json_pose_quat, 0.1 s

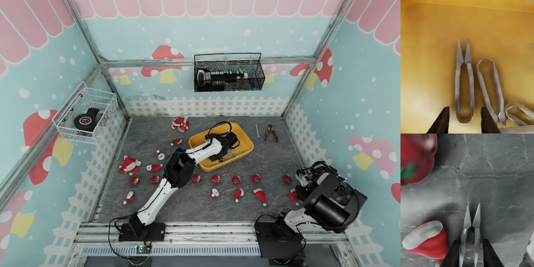R 153 -479 17, 5 -10 -99, 1 -99 10, 25. L 397 -38 28, 36 14 -92, 50 -86 6, 34. Camera -121 42 884, 63 0 -78, -1 -100 0
{"right": {"position": [0.153, -0.479, 0.017], "rotation": [0.052, 0.998, 0.007, 0.027], "gripper": 0.025}, "left": {"position": [0.397, -0.038, 0.028], "rotation": [0.021, -0.946, -0.259, -0.194], "gripper": 0.034}}

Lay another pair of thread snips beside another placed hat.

{"right": {"position": [0.153, -0.478, 0.035], "rotation": [0.050, 0.998, 0.007, 0.025], "gripper": 0.029}, "left": {"position": [0.398, -0.037, 0.018], "rotation": [0.017, -0.948, -0.259, -0.184], "gripper": 0.033}}
